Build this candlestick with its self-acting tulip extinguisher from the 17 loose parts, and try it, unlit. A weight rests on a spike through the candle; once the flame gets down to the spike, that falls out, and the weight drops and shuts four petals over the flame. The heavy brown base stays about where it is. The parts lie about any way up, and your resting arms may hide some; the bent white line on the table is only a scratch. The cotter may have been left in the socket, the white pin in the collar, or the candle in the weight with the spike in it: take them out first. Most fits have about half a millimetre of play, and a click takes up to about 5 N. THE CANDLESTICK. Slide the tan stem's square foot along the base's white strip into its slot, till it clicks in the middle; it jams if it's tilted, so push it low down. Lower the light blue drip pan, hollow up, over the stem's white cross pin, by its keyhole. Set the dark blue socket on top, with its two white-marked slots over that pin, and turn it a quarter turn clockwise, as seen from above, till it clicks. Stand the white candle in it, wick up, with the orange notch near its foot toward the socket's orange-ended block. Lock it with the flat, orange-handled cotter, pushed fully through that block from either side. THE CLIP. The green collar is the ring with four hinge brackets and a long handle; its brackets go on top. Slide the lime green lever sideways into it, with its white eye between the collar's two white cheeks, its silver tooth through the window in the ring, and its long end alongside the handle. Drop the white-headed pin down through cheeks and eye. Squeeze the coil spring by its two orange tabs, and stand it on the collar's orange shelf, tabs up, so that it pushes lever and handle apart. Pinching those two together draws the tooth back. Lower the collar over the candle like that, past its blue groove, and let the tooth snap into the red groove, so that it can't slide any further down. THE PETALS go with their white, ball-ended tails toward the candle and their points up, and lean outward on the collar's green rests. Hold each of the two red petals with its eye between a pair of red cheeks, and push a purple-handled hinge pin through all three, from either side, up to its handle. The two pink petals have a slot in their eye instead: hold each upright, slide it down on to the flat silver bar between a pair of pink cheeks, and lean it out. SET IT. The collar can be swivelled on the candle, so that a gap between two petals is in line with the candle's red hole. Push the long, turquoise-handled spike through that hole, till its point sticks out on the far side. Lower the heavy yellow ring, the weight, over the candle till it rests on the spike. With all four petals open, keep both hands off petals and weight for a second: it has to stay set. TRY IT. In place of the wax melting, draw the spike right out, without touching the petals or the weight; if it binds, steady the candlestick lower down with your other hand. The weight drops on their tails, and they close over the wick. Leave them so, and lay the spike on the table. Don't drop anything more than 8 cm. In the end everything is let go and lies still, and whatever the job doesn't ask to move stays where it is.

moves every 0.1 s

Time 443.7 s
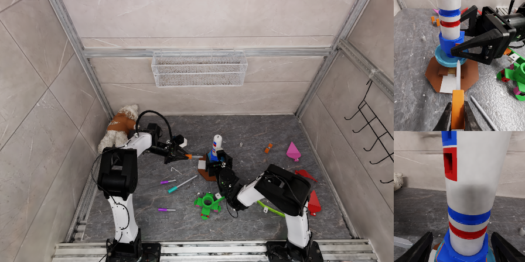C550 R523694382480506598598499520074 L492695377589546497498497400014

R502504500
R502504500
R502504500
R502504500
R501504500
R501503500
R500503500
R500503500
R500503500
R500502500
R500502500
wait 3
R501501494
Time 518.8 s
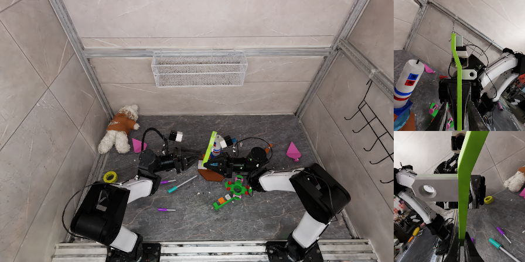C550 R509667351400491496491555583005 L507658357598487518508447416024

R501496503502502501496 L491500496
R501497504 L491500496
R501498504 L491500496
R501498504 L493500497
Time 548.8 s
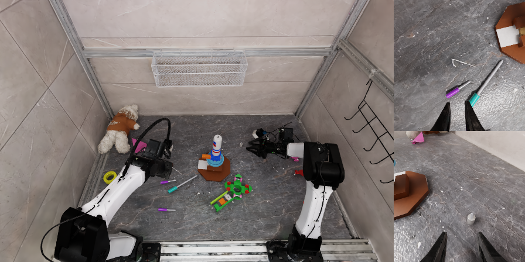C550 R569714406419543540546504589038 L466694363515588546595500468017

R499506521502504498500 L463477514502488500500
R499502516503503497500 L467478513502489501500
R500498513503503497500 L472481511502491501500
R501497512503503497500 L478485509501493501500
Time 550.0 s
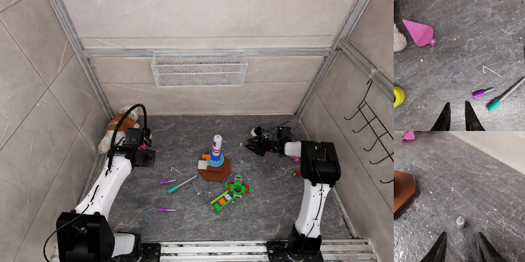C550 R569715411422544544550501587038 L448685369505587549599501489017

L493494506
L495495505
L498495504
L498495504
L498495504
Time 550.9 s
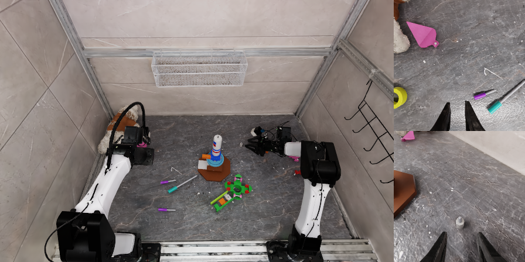C550 R569715411422544544550501587038 L447684370504587549599501490017

hold
hold
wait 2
R496506501
R492511503
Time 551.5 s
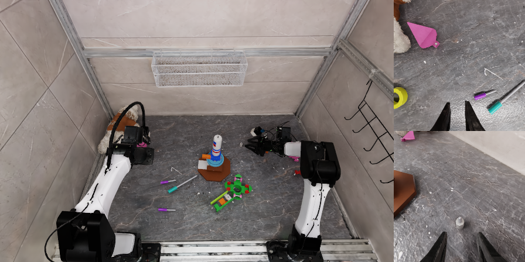C550 R569716411422544544549501587038 L447684370504587549599501490017

R490514504
R490512505
R493507507
R496503508
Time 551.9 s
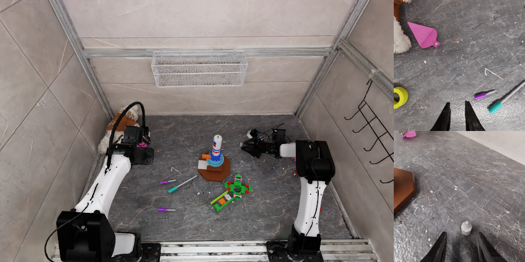C550 R565720411420544542548503588038 L447684370504587549599502490017

R499501507
R499502507
R498504507
R497505507
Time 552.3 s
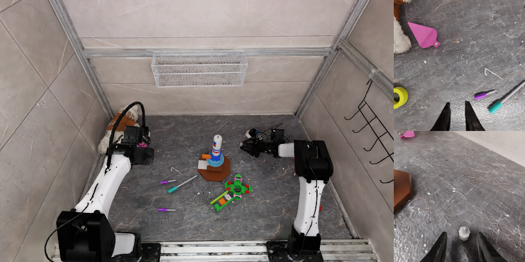C550 R564721413420543543548502588038 L447684370504587549599502490017

R496506506
R499503505
R501501504
R502500504
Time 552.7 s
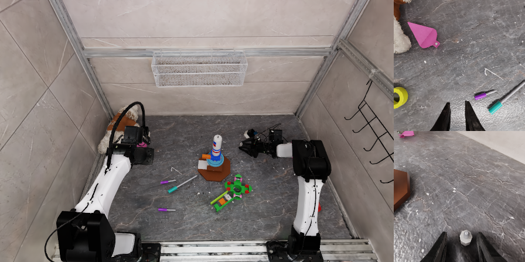C550 R562722413420543542548502588038 L447684370504587549599502490017

R503499504
R502500503
R502500503
R502500502
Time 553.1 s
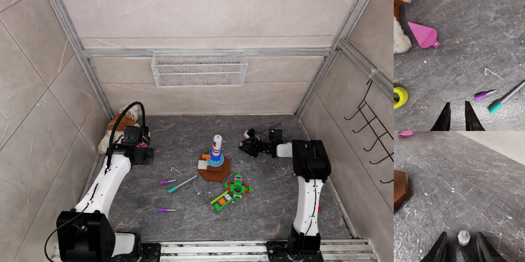C550 R563722414421544543549502587038 L447684370504587549599502490017

R502500502
hold
hold
hold
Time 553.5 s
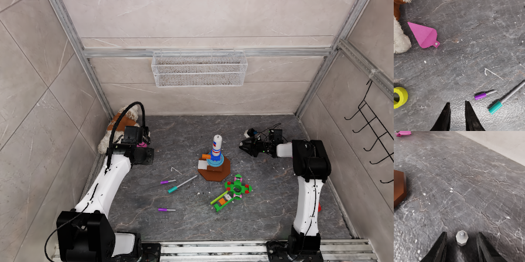C550 R563722414422544544549501587038 L447684370504587549599502490017

hold
hold
R500500499500500500463
R500500500500500500463
R500500499500500500485
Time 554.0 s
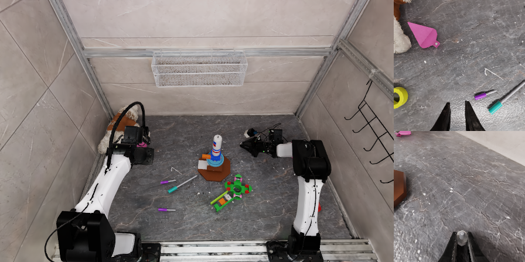C550 R563722414422544544549501587013 L447684370504587549599502490017

R500500499500500500488
R500500499500500500488
R500500499500500500488
R500488499
R501476498499500499490
R504476489494501493490
R507475482490502486490
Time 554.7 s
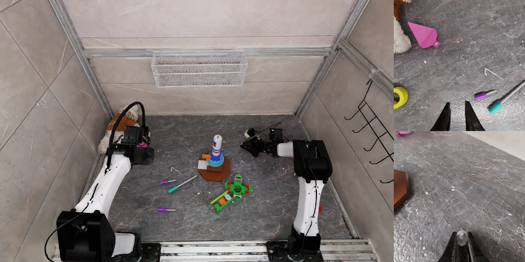C550 R563722413422546543550504587013 L447684370504587549599502490017

R509478477489502481490
R510484473487501478490
R510493468485501477490
R511499465483502476490
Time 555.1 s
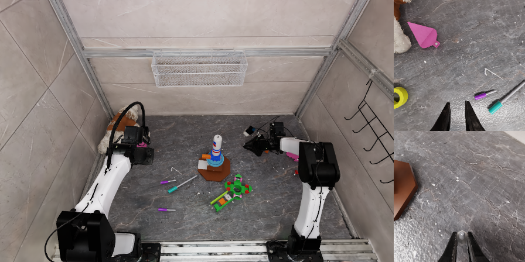C550 R566717407436567538554505584013 L447684370504587549599502490017

R513499463482502475490
R514496464483502475490
R515493465484502475490
R516492464484502476490
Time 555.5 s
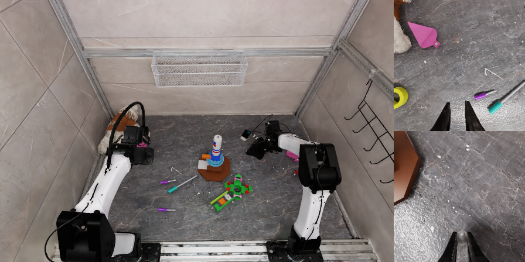C550 R569719398454585526557506582013 L447684370504587549599502490017

R516492463483502476490
R516491463483502476490
R516490462483503476490
R517489462483504476490
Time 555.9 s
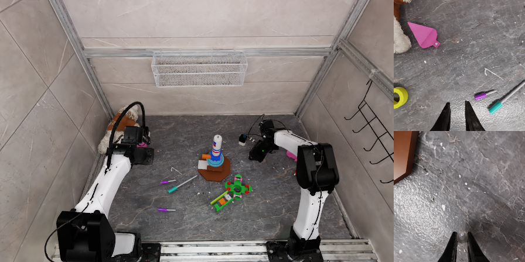C550 R572720390475596512559505580013 L447684370504587549599502490017

R518489461482504475490
R519489461482504475490
R519490460481504475490
R520495457480505475490
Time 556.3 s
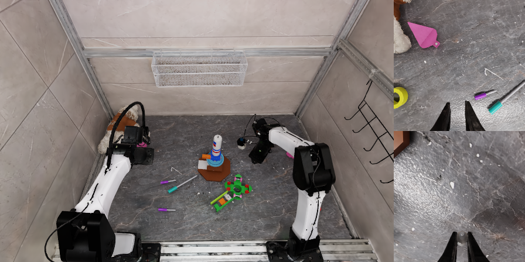C550 R575717383497600501562501578013 L447684370504587549599502490017

R517498464483504481490
R517500465483504482490
R516499467484503482490
R514497469485503483490
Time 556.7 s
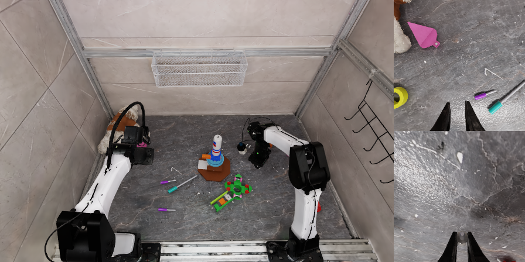C550 R578718376512599489566500576013 L447684370504587549599502490017

R511496474488502487490
R510499478490501490490
R509501483492501492490
R508504484492500493490
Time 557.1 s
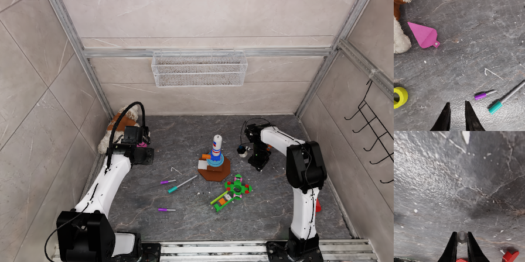C550 R579719373519597484567499574013 L447684370504587549599502490017

R507506484492500494490
R506506484492500494490
R506506484492500494490
R506504484493499495490
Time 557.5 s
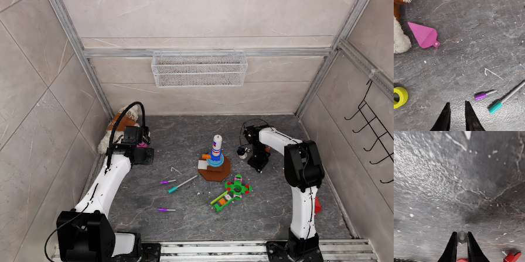C550 R580721372522596482567499574013 L447684370504587549599502490017

R505502485493499496490
R505500485494499496490
R505500485494499497490
R505500485494499497490
R505500485494499497490
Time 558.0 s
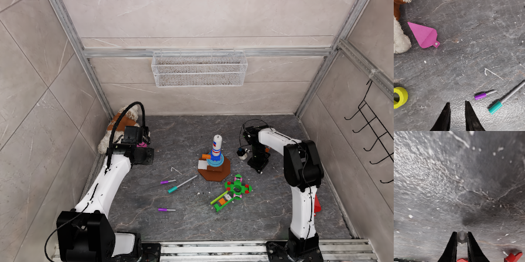C550 R580721372522596481567499574013 L447684370504587549599502490017

R504499487494499497490
R503498490495499498490
R502499493497500498490
R502499496
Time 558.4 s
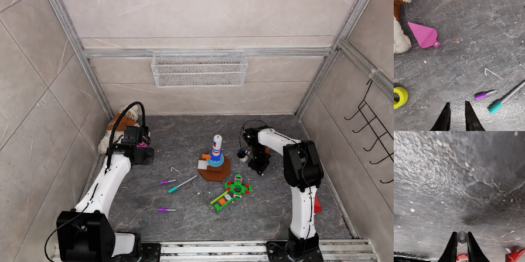C550 R581721369524594478567500574013 L447684370504587549599502490017

R501500498
hold
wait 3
R500503500
R500506500
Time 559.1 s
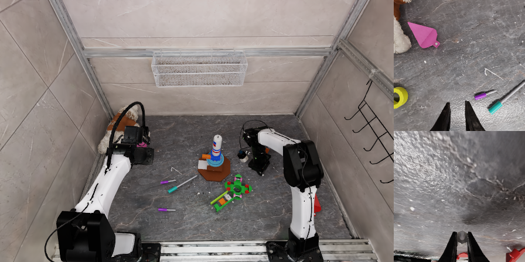C550 R581721368525594476567500574013 L447684370504587549599502490017

R500508501
R499510503
R498508505
R498506505
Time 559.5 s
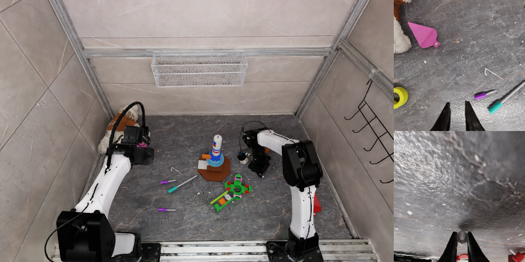C550 R582723367526593475567501574013 L447684370504587549599502490018

R498503506
R499502505
R499502505
R499502505
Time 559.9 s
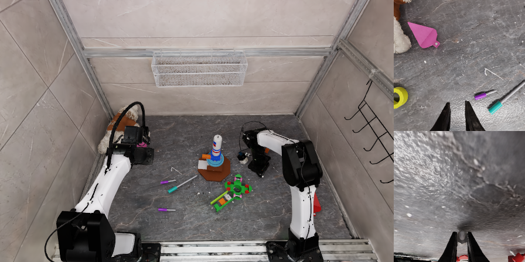C550 R581723368526594476567501574013 L447684370504587549599502490018

R499501505
R499501503
R500501502
hold
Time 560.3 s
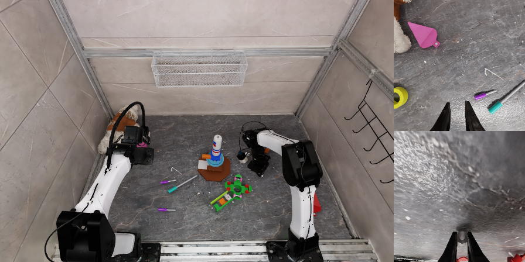C550 R581724369525594477567500574013 L447684370504587549599502490018

hold
hold
hold
R500500500499499500515
R500500500499499500515
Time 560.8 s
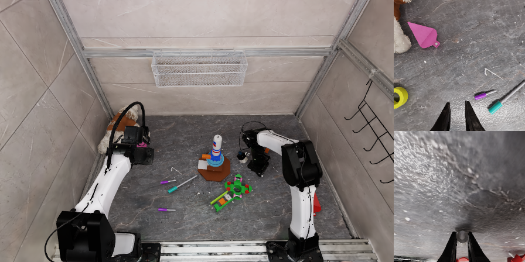C550 R581724369525594477567500574020 L447684370504587549599502490018

R500499500500500500513
hold
R500498500
R500498500
R500498501
R500498501
R500498500
R500498500
R500498500
R500498500
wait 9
R501489500
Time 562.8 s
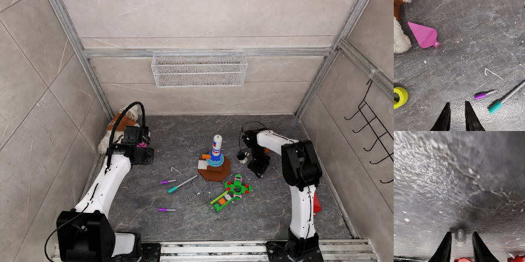C550 R581724369525594477567500574026 L447684370504587549599502490018

R501479500
R502477499505500507500
R502478501511500513500
R501483500515499518500
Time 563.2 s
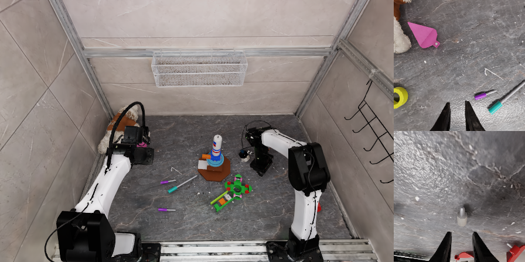C550 R582718367523595481567499574026 L447684370504587549599502490018

R500490504517499521500
R496496509519499523500
R493498512520498524500
R492496514520497524500
